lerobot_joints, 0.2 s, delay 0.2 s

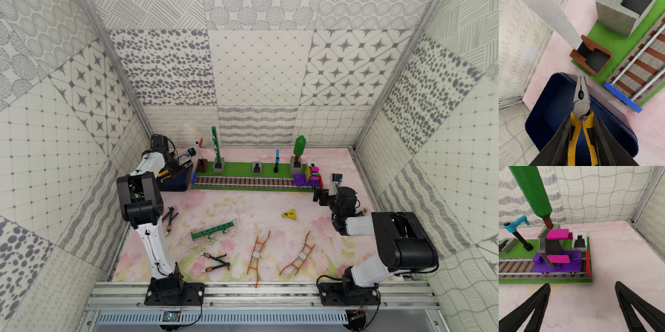R joints 1 89 23 43 -1 2, 394 -297 97, 92 2 -39, 0 -100 -5, 92. L joints 11 122 97 -36 11 67, 517 375 95, 51 -12 -85, -75 -56 -37, 32. Camera -135 44 878, 64 0 -76, 0 -100 0
{"right_j1.pos": 0.5, "right_j2.pos": 89.2, "right_j3.pos": 23.4, "right_j4.pos": 43.2, "right_j5.pos": -0.6, "right_j6.pos": 2.2, "right_grip.pos": 100, "left_j1.pos": 11.1, "left_j2.pos": 121.5, "left_j3.pos": 96.8, "left_j4.pos": -36.4, "left_j5.pos": 11.4, "left_j6.pos": 66.9, "left_grip.pos": 35}

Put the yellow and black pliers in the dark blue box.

{"right_j1.pos": 0.5, "right_j2.pos": 89.2, "right_j3.pos": 23.4, "right_j4.pos": 43.2, "right_j5.pos": -0.6, "right_j6.pos": 2.2, "right_grip.pos": 100, "left_j1.pos": 13.5, "left_j2.pos": 124.9, "left_j3.pos": 99.7, "left_j4.pos": -30.0, "left_j5.pos": 10.3, "left_j6.pos": 65.9, "left_grip.pos": 0}
